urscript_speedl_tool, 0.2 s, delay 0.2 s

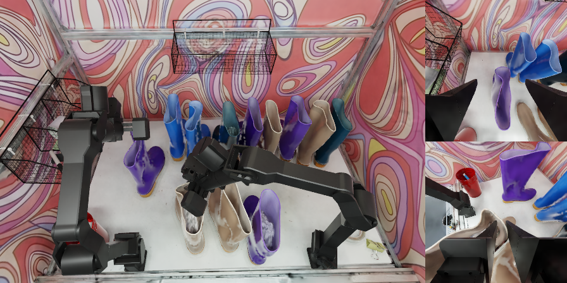R -76 608 344, -66 72 19, 31 4 95, 13. L -274 526 492, -2 71 71, 100 0 4, 86. Camera 874, -1 77 64, 100 1 0

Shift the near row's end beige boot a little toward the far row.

speedl(in_tool([0.023, 0.007, -0.028, 0.09, -0.03, 0.10]), a=5) # right
rq_move(255) # right
speedl(in_tool([0.000, 0.000, 0.000, 0.00, 0.00, 0.00]), a=5) # left
rq_move(1) # left
